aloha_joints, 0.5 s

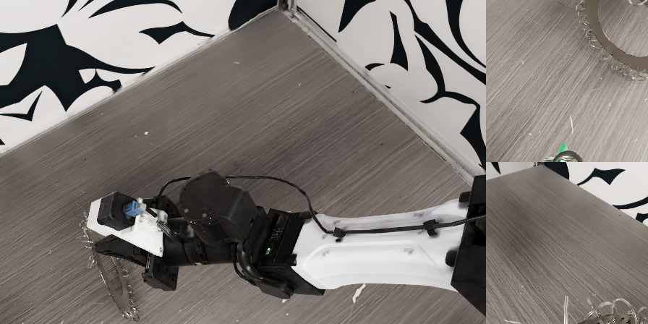R joints 29 105 56 30 -20 -7, 417 6 163, 60 74 -30, 78 -63 1, 2. L joints 1 91 62 -24 40 41, 386 193 162, 44 -65 -62, -82 -57 1, 17. Camera 136 -4 753, 41 -30 -86, -59 -81 0
[0.009, 1.580, 1.080, -0.413, 0.690, 0.719, 0.18, 0.508, 1.831, 0.978, 0.527, -0.347, -0.121, 0.02]

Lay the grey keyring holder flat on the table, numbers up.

[0.009, 1.589, 1.080, -0.415, 0.694, 0.718, 0.14, 0.605, 2.089, 1.387, -0.055, -0.220, -0.182, 0.00]
